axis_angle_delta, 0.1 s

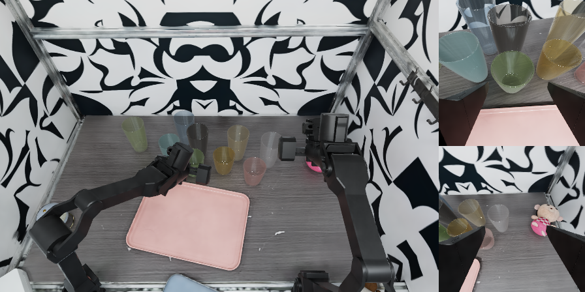R 355 -312 291, 77 -1 -64, -2 -100 -1, 86. L 399 43 118, 71 -21 -67, -27 -96 2, 85. Camera -123 -60 888, 62 0 -79, 0 -100 0

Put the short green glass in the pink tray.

right position: 0.0 0.0 0.0; rotation: 0.05 -0.82 -0.57 0.1
left position: 1.0 0.5 0.0; rotation: 0.47 -0.82 0.33 2.1; gripper: 8.6
